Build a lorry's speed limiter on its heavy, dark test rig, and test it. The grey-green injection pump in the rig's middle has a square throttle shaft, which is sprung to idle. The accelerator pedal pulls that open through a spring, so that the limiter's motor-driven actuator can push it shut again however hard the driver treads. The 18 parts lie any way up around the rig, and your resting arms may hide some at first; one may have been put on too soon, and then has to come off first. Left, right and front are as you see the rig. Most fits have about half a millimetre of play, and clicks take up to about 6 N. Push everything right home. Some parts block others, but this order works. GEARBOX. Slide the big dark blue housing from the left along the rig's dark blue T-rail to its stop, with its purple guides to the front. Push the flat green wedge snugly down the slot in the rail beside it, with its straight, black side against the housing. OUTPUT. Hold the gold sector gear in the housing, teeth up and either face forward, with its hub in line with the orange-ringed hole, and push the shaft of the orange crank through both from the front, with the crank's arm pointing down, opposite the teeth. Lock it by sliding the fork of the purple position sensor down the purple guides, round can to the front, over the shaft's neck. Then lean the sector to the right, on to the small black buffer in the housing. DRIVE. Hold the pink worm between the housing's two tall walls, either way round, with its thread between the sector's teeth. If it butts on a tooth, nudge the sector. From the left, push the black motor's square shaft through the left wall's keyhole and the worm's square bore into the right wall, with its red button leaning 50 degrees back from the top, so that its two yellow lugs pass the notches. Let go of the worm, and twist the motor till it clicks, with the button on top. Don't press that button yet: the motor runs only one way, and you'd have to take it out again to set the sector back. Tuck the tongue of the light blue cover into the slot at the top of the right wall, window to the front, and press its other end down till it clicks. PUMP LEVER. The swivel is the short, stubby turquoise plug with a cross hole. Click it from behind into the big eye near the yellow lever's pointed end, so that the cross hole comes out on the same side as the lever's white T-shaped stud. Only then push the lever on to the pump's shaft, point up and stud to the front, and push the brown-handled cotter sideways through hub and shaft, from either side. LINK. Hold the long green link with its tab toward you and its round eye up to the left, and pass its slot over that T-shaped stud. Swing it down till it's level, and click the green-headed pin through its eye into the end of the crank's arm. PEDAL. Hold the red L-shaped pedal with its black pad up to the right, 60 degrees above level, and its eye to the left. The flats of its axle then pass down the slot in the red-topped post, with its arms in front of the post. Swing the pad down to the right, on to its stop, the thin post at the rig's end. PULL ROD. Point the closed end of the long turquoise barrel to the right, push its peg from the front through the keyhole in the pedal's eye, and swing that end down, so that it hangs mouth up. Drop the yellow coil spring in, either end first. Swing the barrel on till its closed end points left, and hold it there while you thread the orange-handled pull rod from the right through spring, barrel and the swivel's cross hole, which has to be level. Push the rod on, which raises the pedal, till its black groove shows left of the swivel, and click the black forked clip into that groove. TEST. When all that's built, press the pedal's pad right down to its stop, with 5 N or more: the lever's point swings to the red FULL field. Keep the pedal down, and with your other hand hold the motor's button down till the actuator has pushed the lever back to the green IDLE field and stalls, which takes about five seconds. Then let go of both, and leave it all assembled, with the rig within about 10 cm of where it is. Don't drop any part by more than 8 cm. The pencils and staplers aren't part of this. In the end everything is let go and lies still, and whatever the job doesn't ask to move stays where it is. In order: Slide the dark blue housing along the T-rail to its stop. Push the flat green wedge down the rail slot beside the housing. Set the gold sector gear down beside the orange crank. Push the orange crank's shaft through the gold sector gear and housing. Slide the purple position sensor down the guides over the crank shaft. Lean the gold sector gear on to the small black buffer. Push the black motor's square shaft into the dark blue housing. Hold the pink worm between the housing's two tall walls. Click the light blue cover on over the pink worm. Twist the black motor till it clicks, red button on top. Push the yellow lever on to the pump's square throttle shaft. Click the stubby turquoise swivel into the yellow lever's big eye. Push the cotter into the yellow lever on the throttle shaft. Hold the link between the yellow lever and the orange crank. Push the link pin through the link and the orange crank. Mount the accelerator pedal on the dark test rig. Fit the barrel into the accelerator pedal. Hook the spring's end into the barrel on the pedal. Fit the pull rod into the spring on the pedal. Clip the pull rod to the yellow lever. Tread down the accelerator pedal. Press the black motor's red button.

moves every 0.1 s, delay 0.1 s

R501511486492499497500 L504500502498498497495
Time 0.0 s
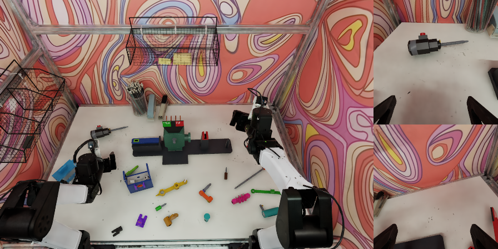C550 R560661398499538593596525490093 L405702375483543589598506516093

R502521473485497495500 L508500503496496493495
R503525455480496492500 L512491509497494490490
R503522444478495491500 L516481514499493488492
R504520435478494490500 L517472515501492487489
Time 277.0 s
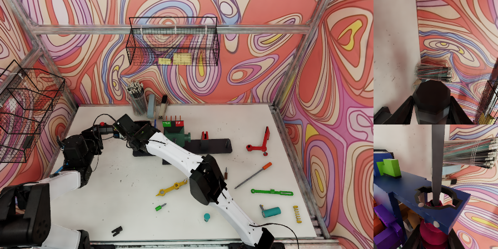C550 R456679394498560580497420560031 L405677390495524597501403524045

L491500500
L489500500
L488500500
L489500500
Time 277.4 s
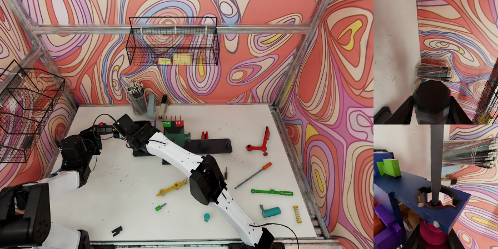C550 R456679394498560580497420560031 L404677389496524597500403524045

L492500501
L494500501
L495500501
L495500501
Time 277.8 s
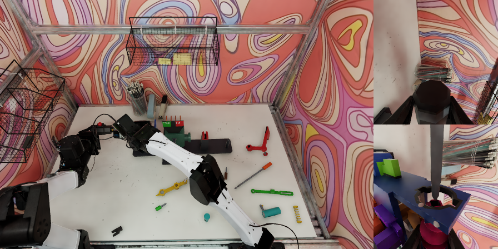C550 R456679394498560580497420560031 L402677389496524597500403524045

L494500501
L494500501
L495500501
L496500501
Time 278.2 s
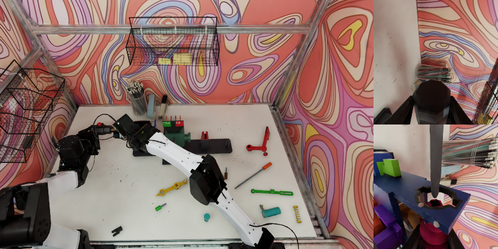C550 R456679394498560580497420560031 L402677389496524597500403524045

L497500501
L498500501
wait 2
L500506500495499499490
L501513498490500498490
L502513498487501498490
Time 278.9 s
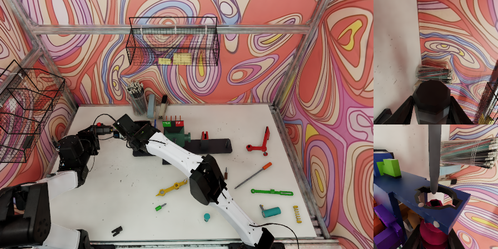C550 R456679394498560580497420560031 L401678389495526596500403526045

L503511498486502497490
L504505499487502497490
L504501499488502497490
L504494501493502498490
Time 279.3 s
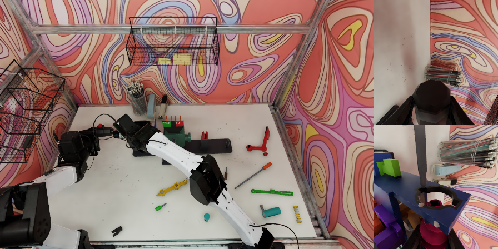C550 R456679394498560580497420560031 L401681390496536593499407536045

L503489502496502498490
L504490500
L504492499
L504494498
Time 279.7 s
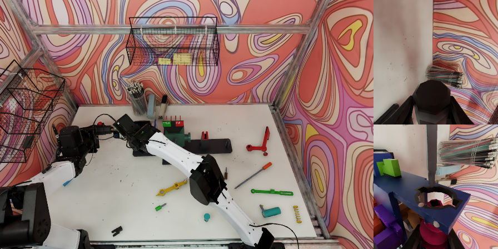C550 R456679394498560580497420560031 L401680391496542591498409542045

L504494499
L504493499
L504492500
L503492500
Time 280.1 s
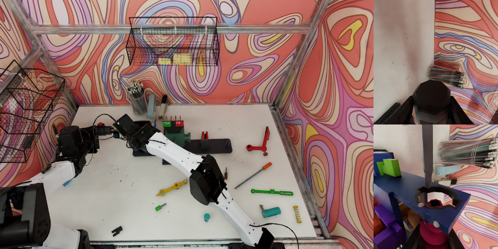C550 R456679394498560580497420560031 L401680390497543590498410543045

L502494500
L501497500
hold
hold
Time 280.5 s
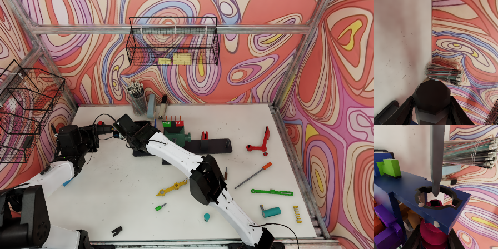C550 R456679394498560580497420560031 L402678390498542591499409542045

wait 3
L501500500
L502500500500499501490
L504500500
L505500500
L505500500
L506500500501499500490
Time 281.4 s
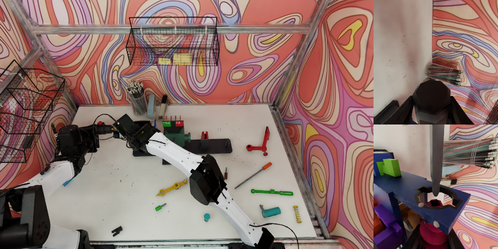C550 R456679394498560580497420560031 L402678390498542591498409542045

L506500500
L506500499
L506500499
L507500499
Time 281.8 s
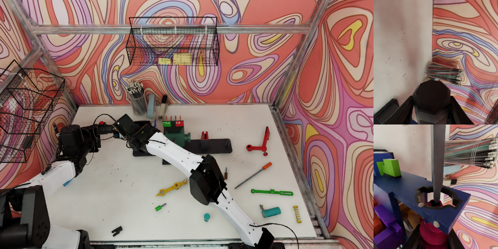C550 R456679394498560580497420560031 L404678390498542591497409542045

L506500499
L505500499
L503500499
L501500499
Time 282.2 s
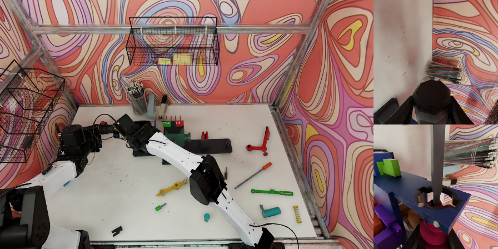C550 R456679394498560580497420560031 L405678390498542591498409542045

hold
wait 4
L502500499
L504500500
L505500500
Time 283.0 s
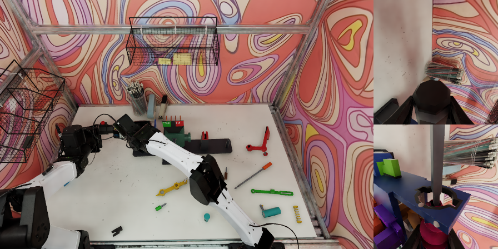C550 R456679394498560580497420560031 L405678390497542591498409542045

L505500500
L504500500
L504500500
L505500500
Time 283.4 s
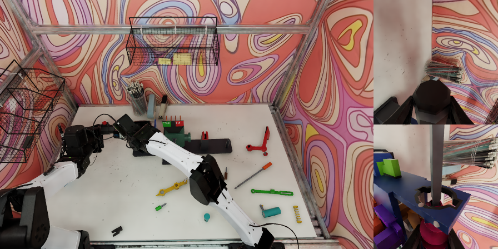C550 R456679394498560580497420560031 L407678390498542591498409542045

L505500500
L506501501
L507500501
L506500501
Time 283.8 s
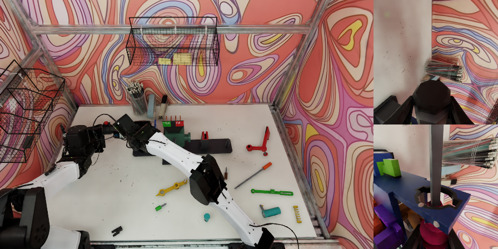C550 R456679394498560580497420560031 L408678390497542591498409542045

L509501501
L512501502
L500500500500500500490
L500500500
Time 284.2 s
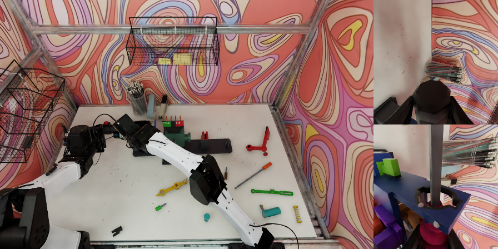C550 R456679394498560580497420560031 L409678390494541591499409541045

hold
hold
L499500500
L497500500
L498500500
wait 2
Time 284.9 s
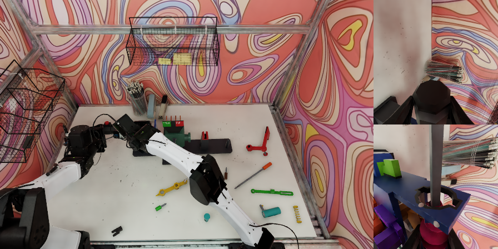C550 R456679394498560580497420560031 L409678390495541591499409541045

hold
L501500500500502499490
L504501500500504498490
L506501500500505497490
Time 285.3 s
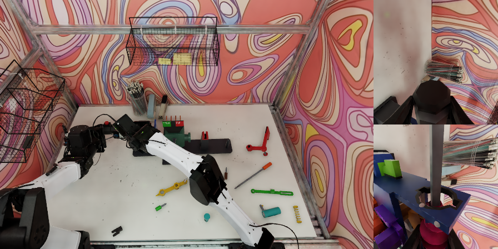C550 R456679394498560580497420560031 L409678390495541591499409541045

L508500500500506497490
L511500501500505498490
L514500501500505498490
L514500501500504498490
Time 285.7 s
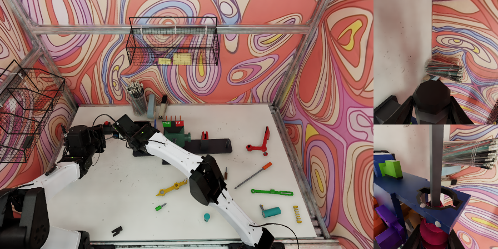C550 R456679394498560580497420560031 L408678390497542591498409542045

L513500501500503498490
L515500501500503498490
L517500501500503498490
L518500501500503498490
L518500501500503498490
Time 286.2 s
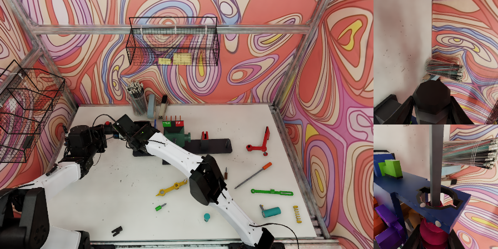C550 R456679394498560580497420560031 L410678390497542591499409542045

L516500501500502498490
L515500501500502499490
L514500501
L513500501500502499490
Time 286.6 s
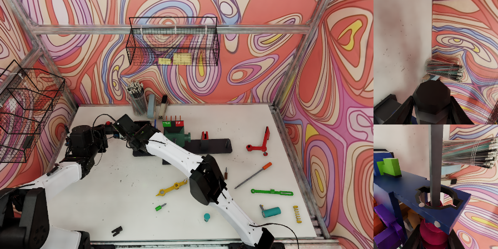C550 R456679394498560580497420560031 L410678390495542591498409542045

L513500501
L513500501
L513500501
L513500501
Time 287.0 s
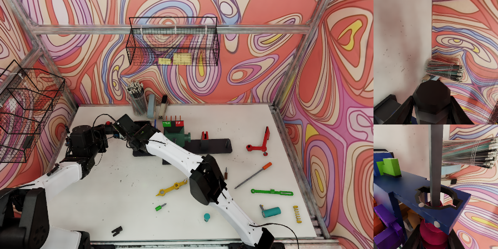C550 R456679394498560580497420560031 L410678390495542591498409541045

L513500501500503498490
L513500501500503498490
L513500501500503498490
L500500500500500500490
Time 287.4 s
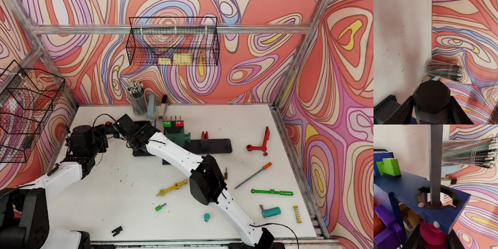C550 R456679394498560580497420560031 L410678390494541591498409541045

hold
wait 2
R500500500500500500514
R500501500500500500508
R500501499499500500505
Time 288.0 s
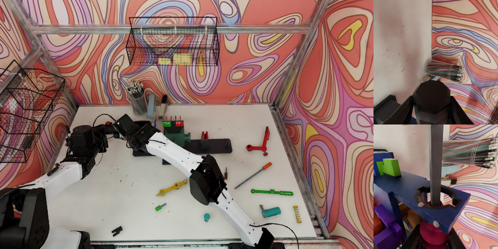C550 R456679394498560580497420560037 L410678390494541591498409541045

R501501499
R502495492499501499500
R502489485499501498500
R502477480500501500500
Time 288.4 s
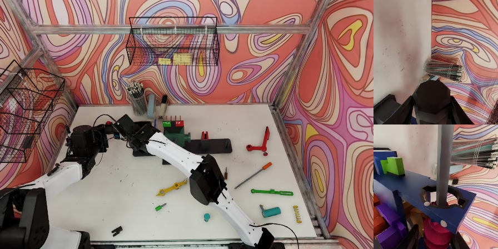C550 R456680394499561579496421561039 L411678390495541591498409541045

R503466474
R505457474502500503500
R507449476504500506500
R523450487505500507500
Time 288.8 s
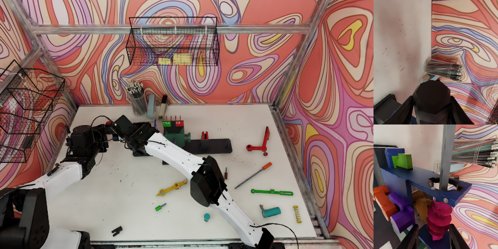C550 R457676388499563578493422563039 L411678390495541591498409541045

R537456498505501507500
R546467502504501506500
R549472508504501505500
R545477507504502504500
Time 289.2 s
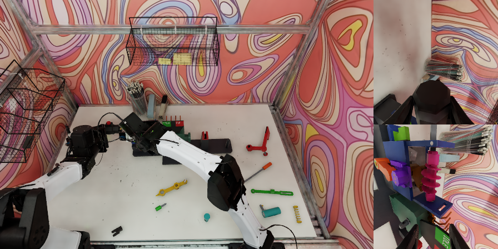C550 R469668384499563578494422563039 L411678390495541591498409541045

R537479504504501503500
R519482502504500504500
R506485502504500504500
R498487503504500504500
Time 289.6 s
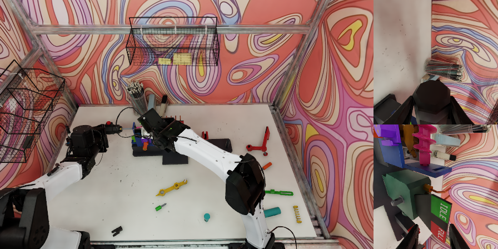C550 R482665385500563578495422563039 L411678390495541591498409541045

R498489503503500503500
R498489502503500503500
R499489502503500503500
R499490502503500503500
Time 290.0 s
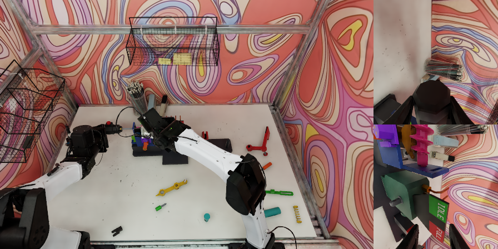C550 R481665385500562578495422562039 L411678390495541591498409541045

R499491502502500503500
R500493501
R501495500
R501497500
